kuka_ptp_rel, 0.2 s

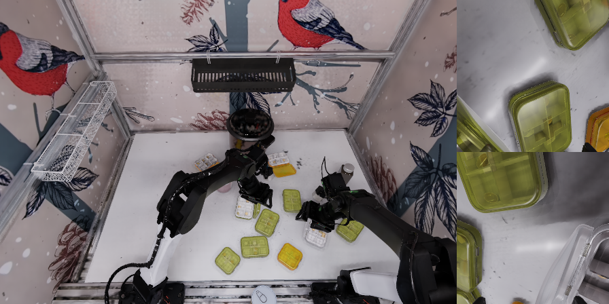R joints 7 73 41 -46 -20 28, 222 -216 64, 14 37 -92, -28 -87 -40, 59. L joints -42 126 103 -58 30 -8, 291 -67 74, -21 -46 -87, -53 -69 49, 59. Camera -133 59 872, 65 0 -76, 0 -100 -1

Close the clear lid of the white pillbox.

R: PTP_REL {A1 -3.07, A2 -1.55, A3 -0.78, A4 -3.15, A5 0.89, A6 -1.29}
R: GRIP(59.6)
L: PTP_REL {A1 -1.04, A2 1.70, A3 3.42, A4 -3.52, A5 -4.82, A6 -3.43}
L: GRIP(59.5)
